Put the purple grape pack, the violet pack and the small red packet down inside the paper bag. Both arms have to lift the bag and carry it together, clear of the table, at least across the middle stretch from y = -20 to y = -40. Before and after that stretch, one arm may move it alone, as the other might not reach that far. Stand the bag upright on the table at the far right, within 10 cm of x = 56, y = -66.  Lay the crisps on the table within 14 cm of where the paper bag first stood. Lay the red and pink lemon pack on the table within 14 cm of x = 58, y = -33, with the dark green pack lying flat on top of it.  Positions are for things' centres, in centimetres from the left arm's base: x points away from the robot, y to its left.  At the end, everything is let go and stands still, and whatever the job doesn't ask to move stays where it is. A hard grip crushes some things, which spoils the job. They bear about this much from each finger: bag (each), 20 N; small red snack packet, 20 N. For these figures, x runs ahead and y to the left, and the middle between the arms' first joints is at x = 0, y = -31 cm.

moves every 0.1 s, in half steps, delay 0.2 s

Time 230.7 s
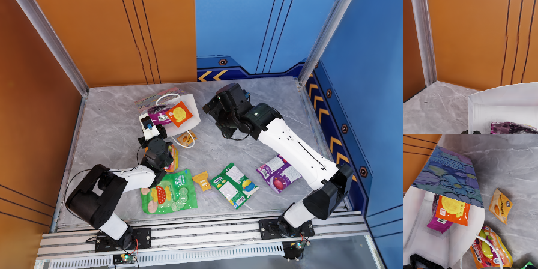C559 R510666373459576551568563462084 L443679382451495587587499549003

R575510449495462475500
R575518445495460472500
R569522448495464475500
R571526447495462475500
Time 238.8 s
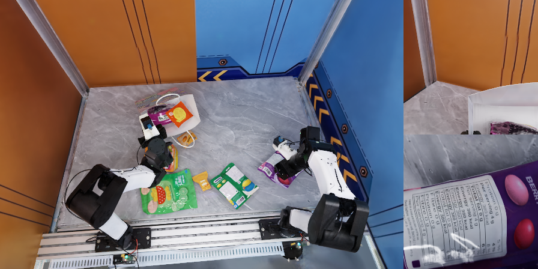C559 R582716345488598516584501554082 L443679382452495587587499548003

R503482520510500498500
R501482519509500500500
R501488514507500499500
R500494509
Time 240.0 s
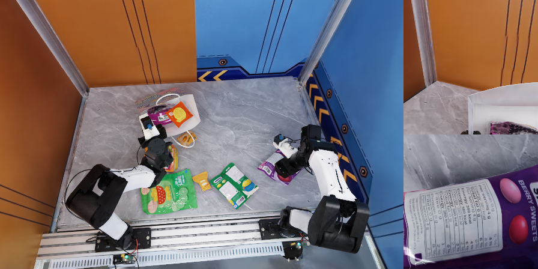C559 R582714347489597520584499553081 L443679382452495587587499548003

hold
R508502527500490500500
R515504556500480500500
R523508580500470500500
R526510587500466500500
R529510586501464498500
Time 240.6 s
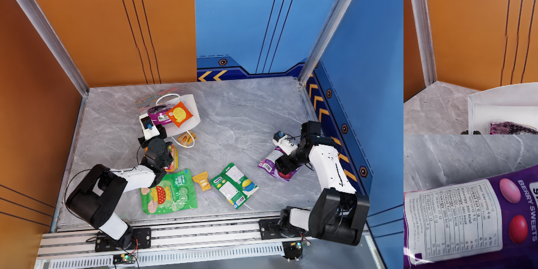C559 R583714354487597519581499559081 L443679382452495587587499548003

R528510583501462498500
R527512580500462500500
R527514576498462499500
R528516571497462501500
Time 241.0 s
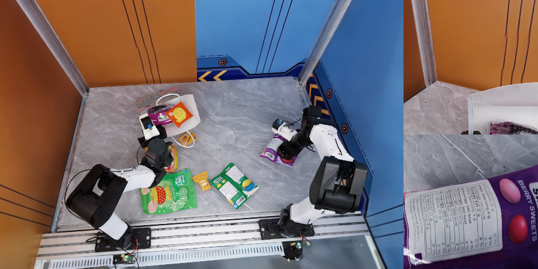C559 R587714370485597519570497572081 L443679382452495587587499548003

R526518566495462502500
R523520562492462502500
R523520558490462502500
R524520556487462502500
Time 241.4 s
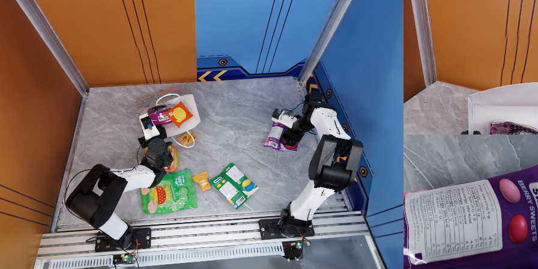C559 R591714386483597519556494582081 L443679382452495587587499548003

R524522552487462502500
R524524545487464502500
R515526515485474503500
R510538498484478505500
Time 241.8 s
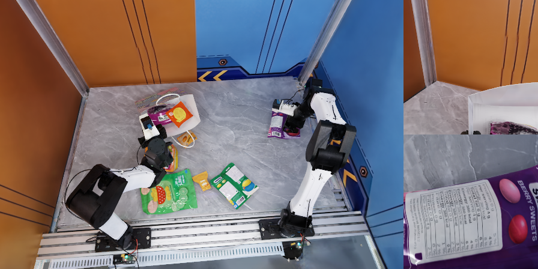C559 R595714402482597518541491591081 L443679382452495587587499548003

R507546488481484506500
R508552493484486505500
R509550491485490503500
R507546483486492504500
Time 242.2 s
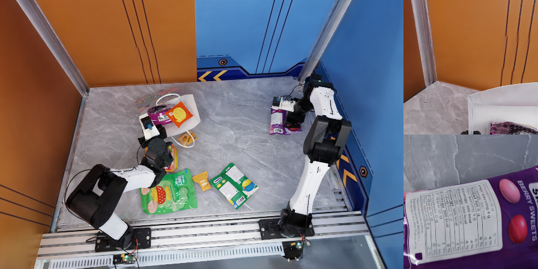C559 R596718406481597515533492594081 L443679382452495587587499548003

R506540480486496504500
R507540479489496503500
R506544480489498503500
R506548480489498503500
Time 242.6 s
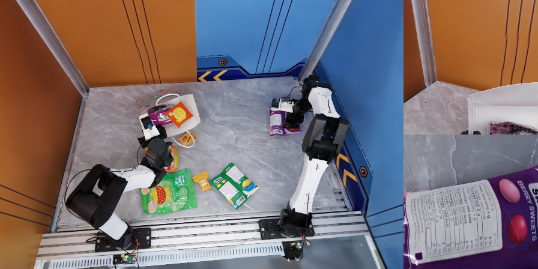C559 R596720407480597513530493595081 L443679382452495587587499548003

R505552478488500505500
R504550475486500504500
R505546473486500504500
R504540475486500504500
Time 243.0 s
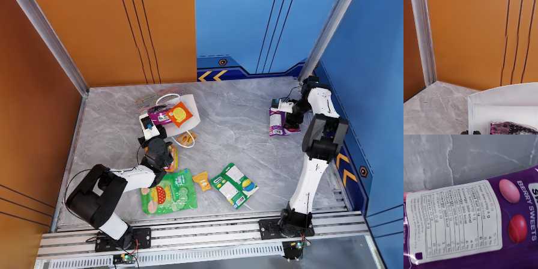C559 R596722408480597514530492595081 L443679382452495587587499548003

R504536475486500504514
R505536473486500504510
R505536473486500504507
R504534475486500504500
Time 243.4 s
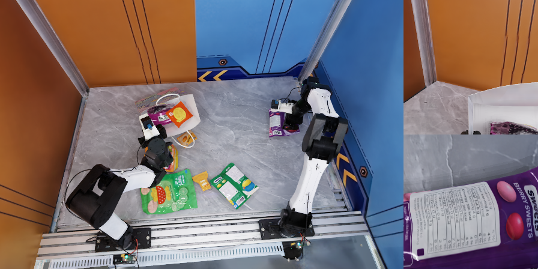C559 R596723408480597514530492595090 L443679382452495587587499548003

R502528479489498503500
R499514486493498501500
R497504489
R498500492
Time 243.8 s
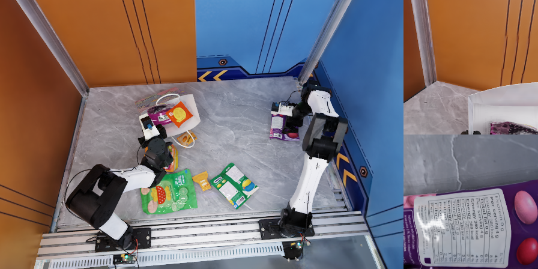C559 R597727406479597510530497595091 L443679382452495587587499548003

R498500492
R497498494
R498498495
R501496498
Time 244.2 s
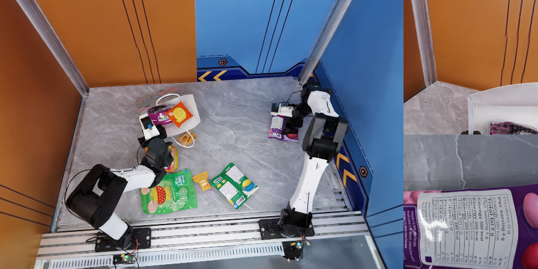C559 R597728405479597509530498595091 L443679382452495587587499548003

R503496499
R502496501
R501496503
R501496503
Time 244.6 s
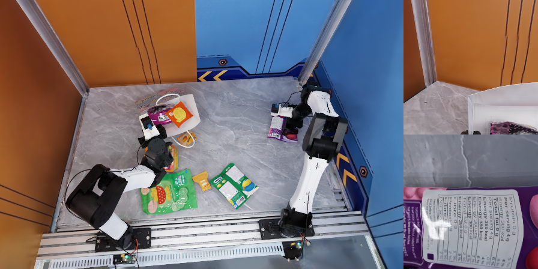C559 R597728404478597508530499595091 L443679382452495587587499548003

R503496504
R504496502
R503496504
R503496504
R503496504
R503496504
R501496503
R501496503
R501496503
R501496503
R501496503
R501496503
R501496503
R501496503
R501496503
R501498503
R501498503
R501496503
R501498503
R501474503
R499452502
R500432500
R497426494
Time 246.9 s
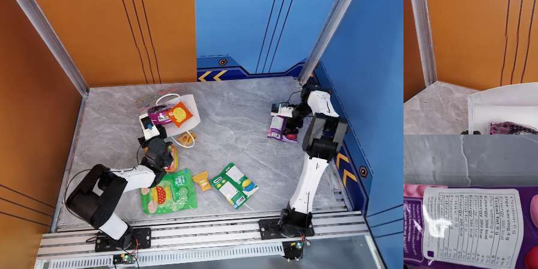C559 R597725405479597509530498595091 L443679382452495587587499548003

R491436484498512508500
R483450477497522514500
R474466472496534520500
R468480471497542528500
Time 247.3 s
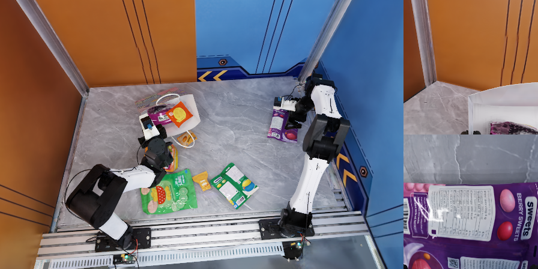C559 R597715406479597511532496595091 L443679382452495587587499548003

R465490472497548530500
R467492485503552533500
R467488494505554532500
R469484499508556532500
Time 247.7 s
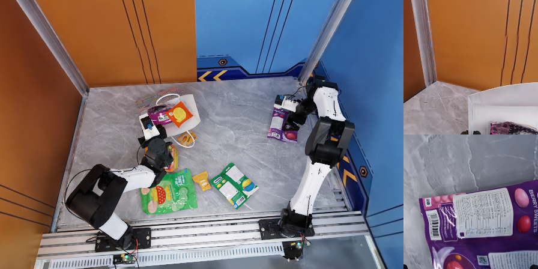C559 R593713399472595513551504586091 L443679382452495587587499548003

R468484501510556532500
R468482501510556532500
R470482505510556532500
R471482507511554531500
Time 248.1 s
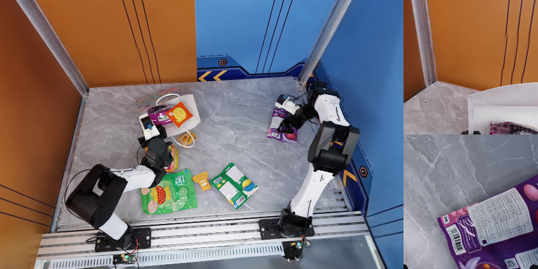C559 R589712395465591522571511570091 L443679382452495587587499548003

R472482505511554531500
R472482505510554532500
R469482506510554532500
R471482507512554533500
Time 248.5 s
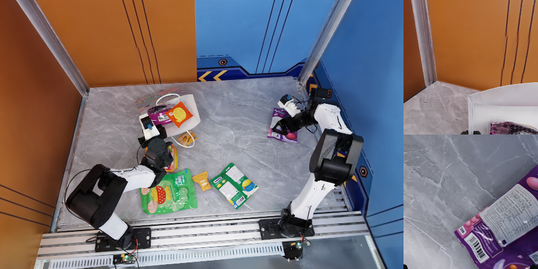C559 R585710392462586533585519549091 L443679382452495587587499548003

R474482506513554532500
R473480508513554532500
R473480508513552532500
R475480509513552532500
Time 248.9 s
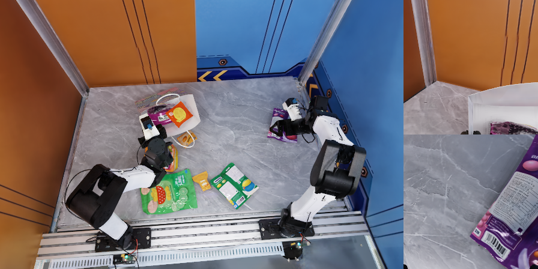C559 R582710388462581544592530525091 L443679382452495587587499548003

R480484507513552532500
R485484508512552529500
R490486506513552527500
R494486506511554526500
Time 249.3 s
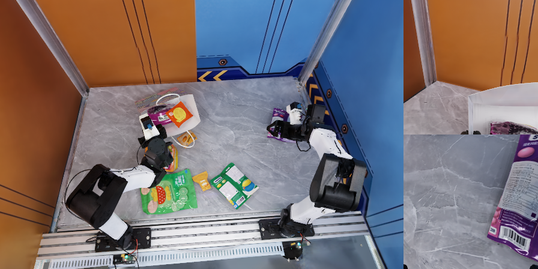C559 R579709385464575555591542502091 L443679382452495587587499548003

R500488504511554526500
R504490505511554526500
R508492502514556525500
R511492501512556524500
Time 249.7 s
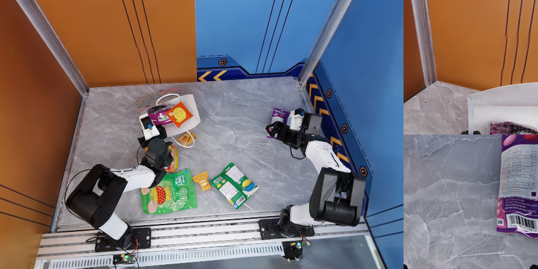C559 R577709382470571563582553480091 L443679382452495587587499548003

R513492500514556525500
R517490502514556525500
R519492499514556525500
R519492499512556524500
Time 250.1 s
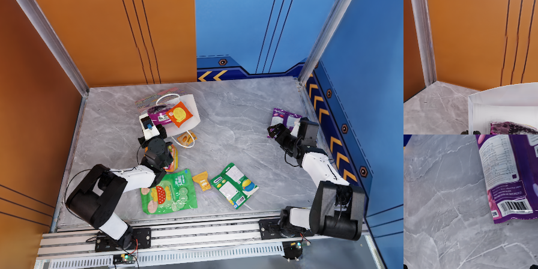C559 R577710379478568570568562461091 L443679382452495587587499548003

R520492497513556523500
R521494495512558524500
R523496492512558524495
R525496491512558524495
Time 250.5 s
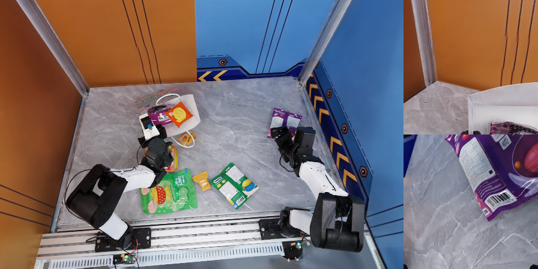C559 R578710376489565575548569446091 L443679382452495587587499548003

R525498491512558524495
R526498489512560524495
R525500486512560524495
R526500485512560524495
